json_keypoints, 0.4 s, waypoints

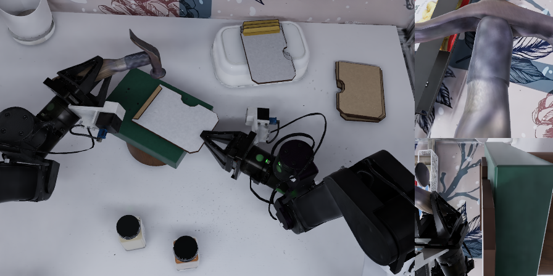R 350 -21 126, 49 87 -2, -1 -1 -100, 5. L 435 179 224, 79 -58 19, 1 -30 -95, 31. Camera -12 4 833, 45 -3 -89, 1 -100 4
{"right": {"points": [291.7, -125.9, 127.7, 350.4, -21.0, 138.0, 350.2, -21.3, 113.2]}, "left": {"points": [340.5, 248.6, 201.3, 435.7, 171.2, 200.0, 435.2, 186.5, 248.5]}}

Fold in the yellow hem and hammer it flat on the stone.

{"right": {"points": [291.8, -125.9, 127.8, 350.5, -21.1, 135.9, 350.4, -21.4, 115.9]}, "left": {"points": [337.6, 251.2, 195.9, 433.2, 178.8, 207.2, 433.3, 184.8, 226.8]}}
